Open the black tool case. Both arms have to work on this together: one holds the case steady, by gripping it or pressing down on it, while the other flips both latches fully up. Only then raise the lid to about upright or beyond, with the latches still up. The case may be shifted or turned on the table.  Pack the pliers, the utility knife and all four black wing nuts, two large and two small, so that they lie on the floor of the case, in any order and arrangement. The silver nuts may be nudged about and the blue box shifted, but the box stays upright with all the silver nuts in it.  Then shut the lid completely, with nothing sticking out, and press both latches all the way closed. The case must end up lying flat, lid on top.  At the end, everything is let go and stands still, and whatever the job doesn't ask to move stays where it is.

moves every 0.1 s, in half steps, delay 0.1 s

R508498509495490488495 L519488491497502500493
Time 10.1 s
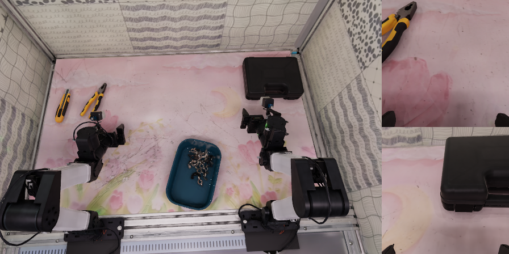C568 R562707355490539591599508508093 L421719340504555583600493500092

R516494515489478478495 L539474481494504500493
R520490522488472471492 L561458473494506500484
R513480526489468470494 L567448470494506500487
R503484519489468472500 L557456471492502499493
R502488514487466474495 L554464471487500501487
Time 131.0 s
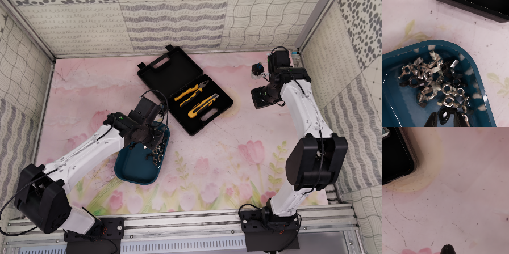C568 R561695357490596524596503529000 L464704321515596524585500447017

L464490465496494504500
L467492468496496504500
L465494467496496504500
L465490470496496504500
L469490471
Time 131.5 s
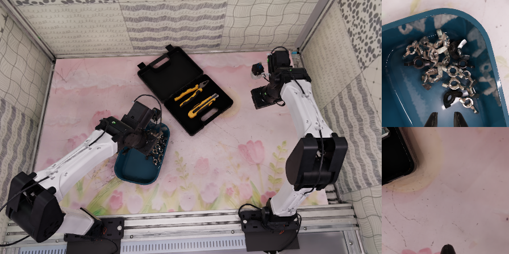C568 R561695357490596525596503529000 L460704317513597522586500449017

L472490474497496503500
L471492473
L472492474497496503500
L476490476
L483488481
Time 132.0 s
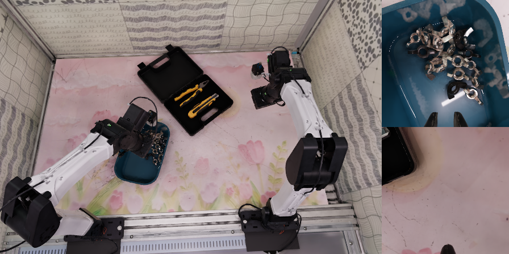C568 R561695357490596525596503529000 L457704315512597521587500450017

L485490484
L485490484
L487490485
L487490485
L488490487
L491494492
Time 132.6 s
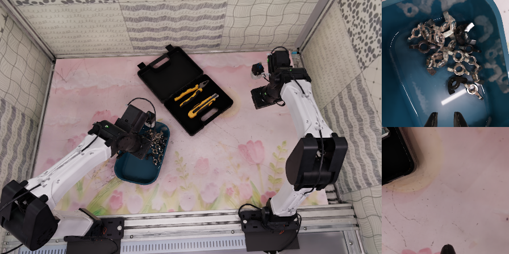C568 R561695357490596525596503529000 L456703314512597521587500451017

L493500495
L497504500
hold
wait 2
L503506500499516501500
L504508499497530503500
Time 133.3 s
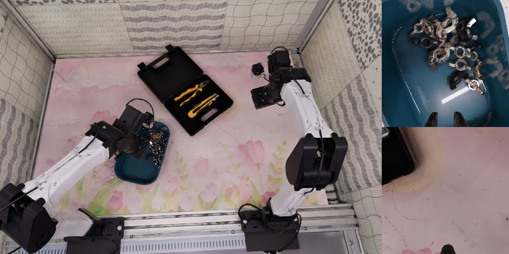C568 R561695357490596525596503529000 L455703313511597521587501451017

L506512498497544503500
L509516498496552504500
L512518495494556502500
L514520495493560504500
L514516495494560502500
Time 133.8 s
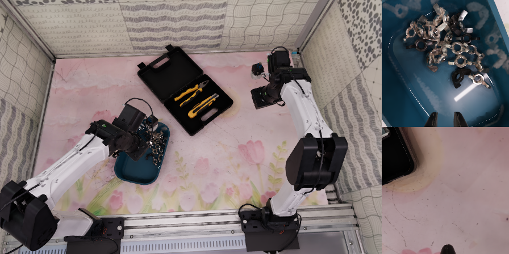C568 R561695357490596525596503529000 L454704313512598518574503433017

L516514497494560502500
L516510500496560501505
L517508501496560498505
L518506503496560498500
L517506501496560498500
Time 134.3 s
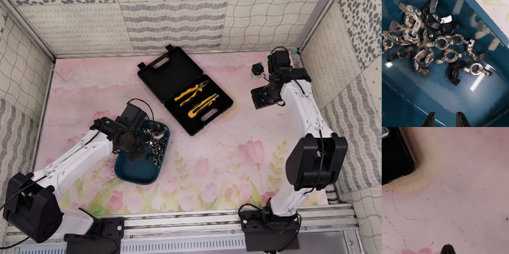C568 R561695357490596525596503529000 L454708312513599509546502411021

L520520501497546497500
L521532500496532496500
L520538501498518494500
L518542500498512494500
L518536500498510494500
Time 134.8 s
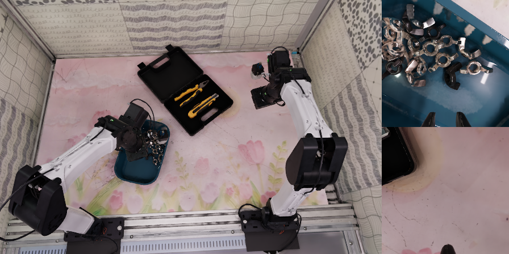C568 R561695357490596525596503529000 L454713312513599506530502405021

L521530503499508493500
L520526504499506493500
L518528500498506494500
L518528500498506494500
L518528500498506494500
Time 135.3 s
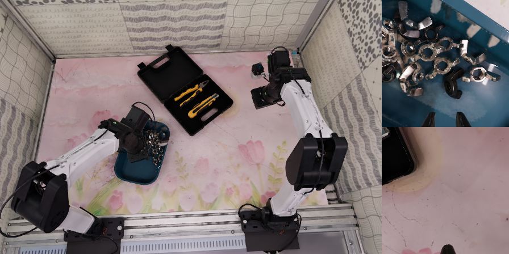C568 R561695357490596525596503529000 L455717312513599507530503405021

L516522500496506496500
L516514500496506496500
L514510498496506496500
L514508498498506494500
L514508498498506494500
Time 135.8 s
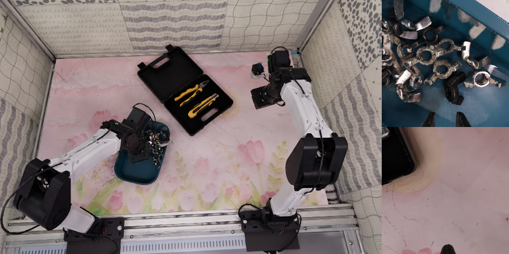C568 R561695357490596525596503529000 L455718313513599507530502405021

L514508498498506494500
L512508495496504496500
L509506495
L506502498
L504500499
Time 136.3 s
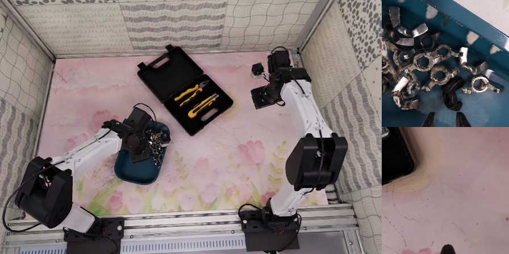C568 R561695357490596525596503529000 L456719312515599505528500404021

hold
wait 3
L500504500
L503508500
L504514499
L503520497
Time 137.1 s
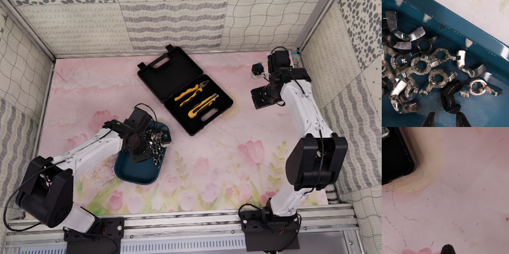C568 R561695357490596525596503529000 L457720312516599505527500404021

L503526497
L501528499
L501530501
L501530501
L501520504
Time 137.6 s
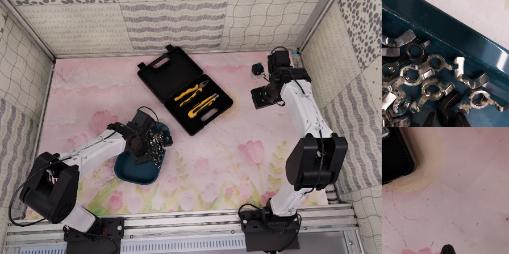C568 R561695357490596525596503529000 L458725312516599504527500404021

L500512503
L500506503501498501495
L499504501501498501495
L499504501501498501494
L497504500501498501494
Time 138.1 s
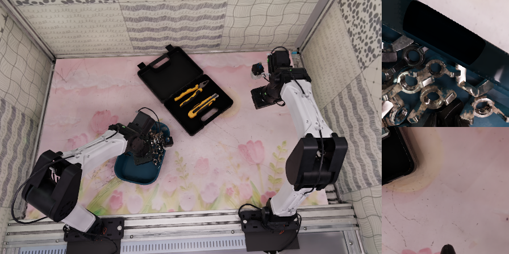C568 R561695357490596525596503529000 L458726312516599504527500404019

L497504500501498501495
L497504500500498500507
L494490500
L494474500
L493456498
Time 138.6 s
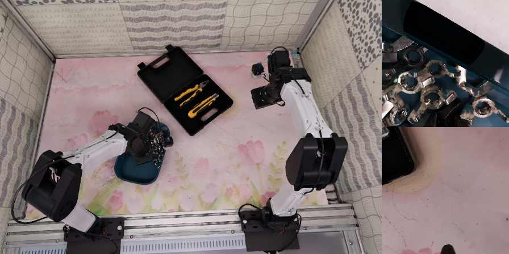C568 R561695357490596525596503529000 L458726312516599505527500404018

L490438498
L490408501
L491388505
L491388502
L488400495
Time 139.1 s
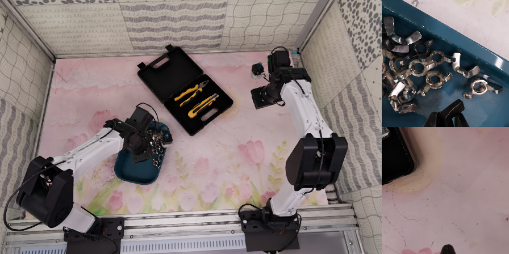C568 R561695357490596525596503529000 L458714313516599505526501404018

L485432489
L487456488
L488470489
L492472497
L493472501
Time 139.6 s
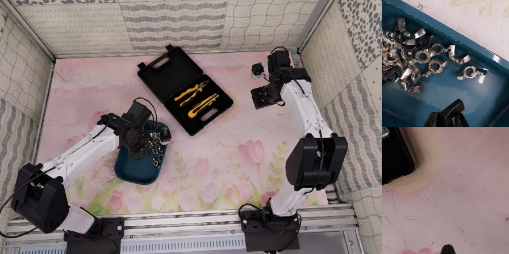C568 R561695357490596525596503529000 L457709311515599503526499404018

L496472504
L497474505
L498480507
L500490503
hold
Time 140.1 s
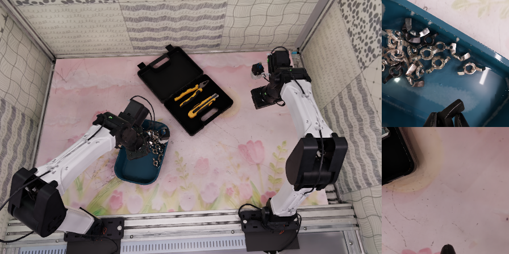C568 R561695357490596525596503529000 L457706312516599505527500404018

hold
hold
hold
L519484510500504500500
L539468517
L559462528500508500500
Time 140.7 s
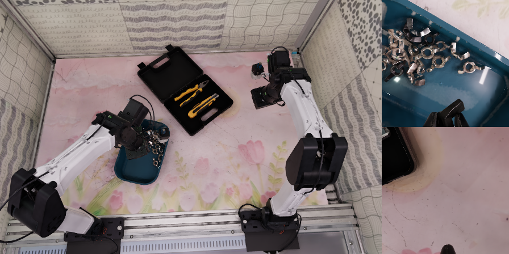C568 R561695357490596525596503529000 L458702314517598507527502404018

L569474527496508504500
L565488522491506505500
L562504528490504506500
L562512534491502508500
L563520535491502508500
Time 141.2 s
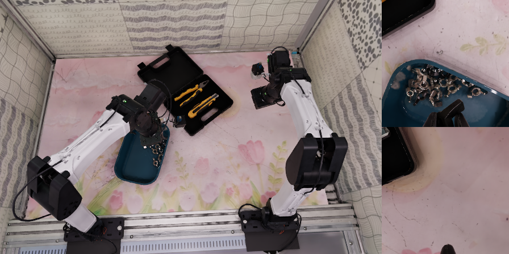C568 R561695357490596525596503529000 L473695322519598507520503402018

L563532538493500507500
L561542539493500507500
L557548540493500507500
L558554545493500507500
L560556543494500505500
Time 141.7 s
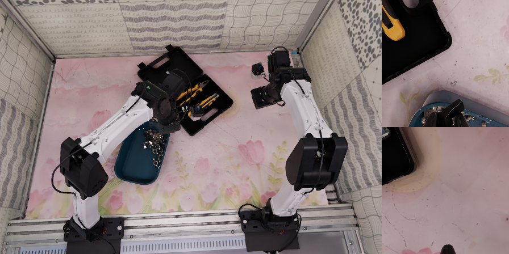C568 R561695357490596525596503529000 L486698333519598506517503402018

L558556542494500505500
L559562539494502505500
L557568538493502507500
L541562522493500507500
L520576504491500508500
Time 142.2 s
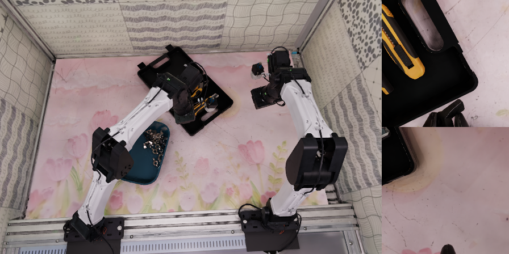C568 R561695357490596525596503529000 L497704344520598507516504401018

L504588489490500509500
L502594490493498507500
L507592496
L511576501
L514560507
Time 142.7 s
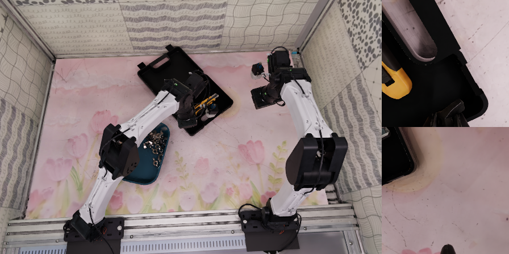C568 R561695357490596525596503529000 L497718342516599502515500401018

L514542507
L510532502
L507526499500498503514
L504528496497498503512
L503528495497498503507
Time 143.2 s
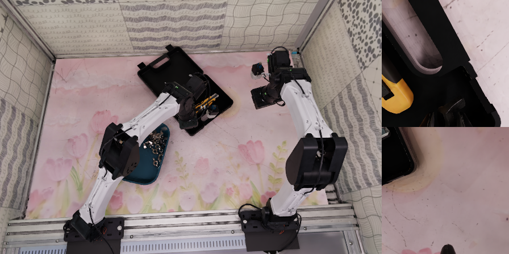C568 R561695357490596525596503529000 L499720344518598504515502401030

L503528495
L502526493
L501526492
L499504493
L498482494
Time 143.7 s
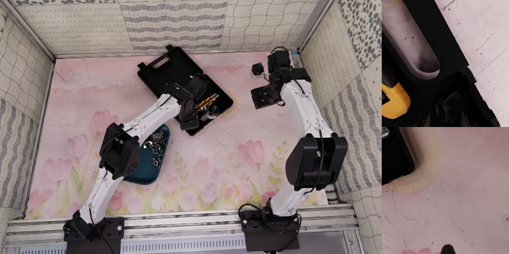C568 R561695357490596525596503529000 L499722343517598504516501401030

L498444489
L500410482
L491406478501496501500
L480412475501492501500
L469422480501476501500
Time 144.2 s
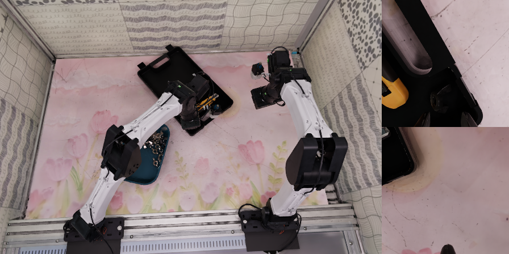C568 R561695357490596525596503529000 L500716340516599502517499401030

L468420488503462497500
L466426492504452496495
L466434495504446496495
L465444499506444498494
L464446505507442496500
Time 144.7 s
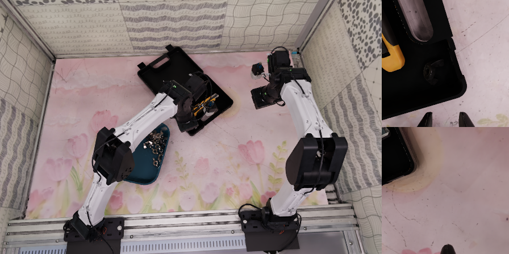C568 R561695357490596525596503529000 L495710336513599504541498409025

L464446508509442495500
L463444509510440494500
L461444510510440494495
L457444512512440495495
L455446513512440495495
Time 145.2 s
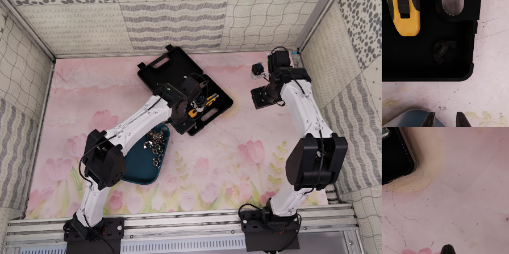C568 R561695357490596525596503529000 L490707334510599507569499428019

L454450511510440496500
L455452510510440496500
L455454510510440496500
L454456509510440496495
L451458508510440496495
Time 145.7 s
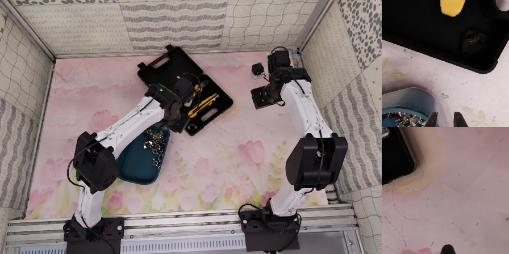C568 R561695357490596525596503529000 L484705334505599510589500455015

L451458508510440496495
L451460508510440496500
L451462508511440498500
L451464506511440498500
L451464506511440498500
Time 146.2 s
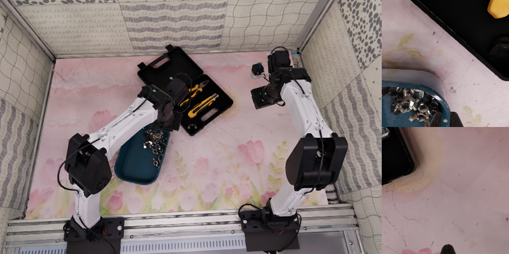C568 R561695357490596525596503529000 L478705333500599512599501488010

L450466507511438498500
L450468507510438499500
L449470505510440499500
L447472504510440499500
L445472501508440501500
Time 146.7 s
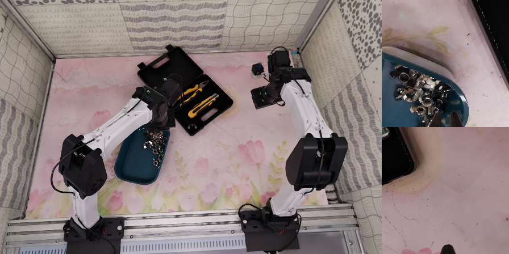C568 R561695357490596525596503529000 L472706333495599511597502523010

L446472502511440501500
L448474501510440502500
L448476498510440502500
L449478500510440502500
L449480500507440502500
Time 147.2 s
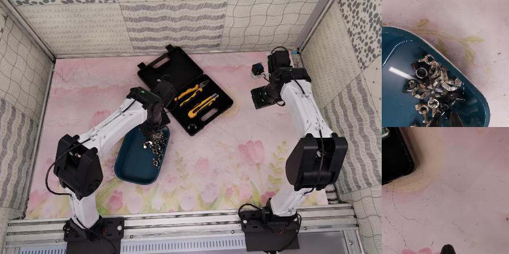C568 R561695357490596525596503529000 L465707333491599509584503555010

L450482501508440501500
L453484501510442502500
L455490497508442503500
L457496500508454503500
L459502502508464503500
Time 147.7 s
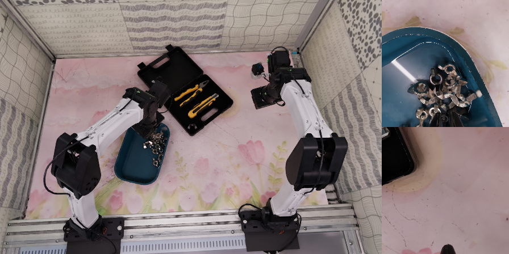C568 R561695357490596525596503529000 L460710333488599506561503579010

L462500502508476503500
L467498505508486503500
L475494508510492502500
L478492509510496502500
L480492507508498503500
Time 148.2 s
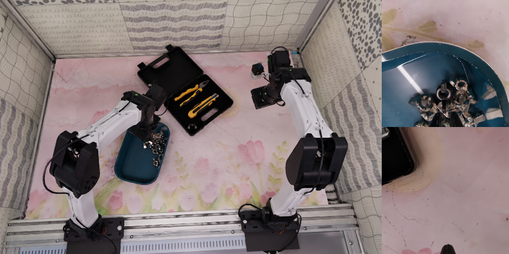C568 R561695357490596525596503529000 L457716333487599505554503584010

L480490507508498503500
L480492507508498503500
L477494507505498503500
L478490506505498503500
L478484506505498503500
